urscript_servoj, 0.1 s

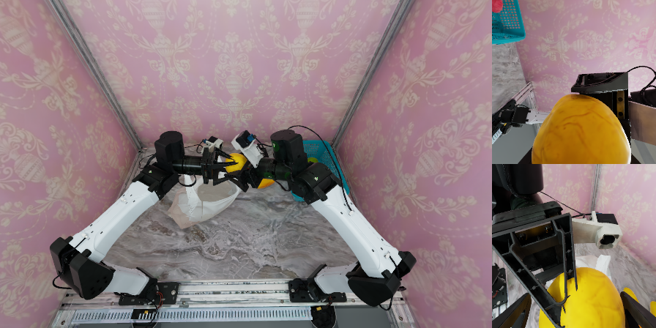R joints 38 78 97 -43 -23 -11, 270 -18 409, 42 82 -39, 89 -46 -1, 87. L joints -29 83 83 -9 63 -81, 263 -13 405, -3 -100 -8, -2 -8 100, 58. Camera -110 -45 880, 63 -1 -77, -1 -100 0
servoj([0.6593, 1.3689, 1.6908, -0.7536, -0.3971, -0.1834]) # right
rq_move(18) # right
servoj([-0.5093, 1.4567, 1.4457, -0.1488, 1.0919, -1.4103]) # left
rq_move(95) # left

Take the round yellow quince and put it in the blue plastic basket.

servoj([0.6552, 1.3764, 1.6894, -0.7461, -0.4007, -0.1877]) # right
rq_move(48) # right
rq_move(105) # left
